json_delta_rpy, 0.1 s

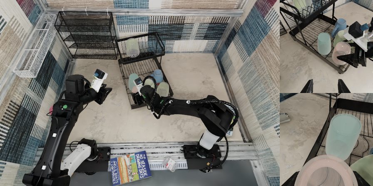R 328 46 131, 72 48 -50, 55 -84 0, 71. L 255 191 288, 67 -52 -53, -62 -79 -1, 36. Camera -156 28 920, 51 0 -86, -2 -100 -2

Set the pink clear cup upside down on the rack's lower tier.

{"right": {"position": {"x": -0.6, "y": -0.4, "z": -4.9}, "rotation": {"roll": 0.1, "pitch": -0.8, "yaw": -0.1}, "grip": 0.32}}
